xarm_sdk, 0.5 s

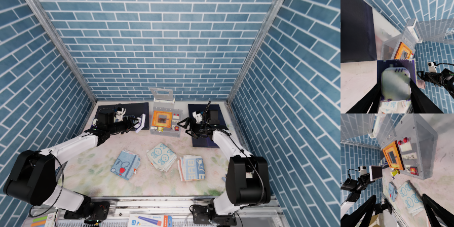R 394 -159 165, 37 77 -51, 0 -55 -83, 93. L 418 121 166, 60 -65 -47, 0 -59 81, 51. Camera -30 -91 800, 64 1 -77, 3 -100 1
right.set_servo_cartesian([393.5, -159.4, 165.4, -121.4, -11.9, -18.6])
right.set_gripper_position(841)
left.set_servo_cartesian([418.1, 120.9, 166.0, 120.4, -21.0, 31.0])
left.set_gripper_position(465)

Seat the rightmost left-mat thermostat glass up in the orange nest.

right.set_servo_cartesian([395.7, -109.1, 213.2, -105.4, -14.7, -21.4])
right.set_gripper_position(849)
left.set_servo_cartesian([405.4, 102.0, 215.3, 102.0, -18.8, 34.7])
left.set_gripper_position(92)
